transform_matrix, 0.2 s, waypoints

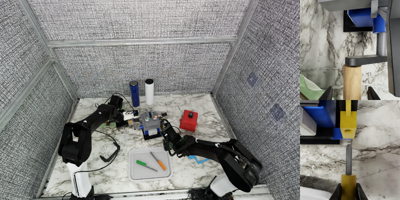R 292 -126 56, 55 10 -83, 19 -98 1, 17. L 427 135 91, 29 -33 -90, -95 -20 -23, 44. Camera -124 6 885, 68 -3 -73, -5 -100 -1
right matrix: 0.816 0.190 0.546 0.292 0.164 -0.982 0.096 -0.126 0.554 0.012 -0.832 0.056; gripper: 0.017
left matrix: 0.103 -0.953 0.286 0.427 -0.924 -0.198 -0.328 0.135 0.369 -0.230 -0.900 0.091; gripper: 0.044

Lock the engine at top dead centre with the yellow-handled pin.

right matrix: 0.816 0.206 0.539 0.299 0.173 -0.978 0.113 -0.119 0.551 0.001 -0.834 0.056; gripper: 0.000
left matrix: 0.116 -0.948 0.297 0.429 -0.926 -0.211 -0.314 0.135 0.361 -0.239 -0.902 0.087; gripper: 0.028
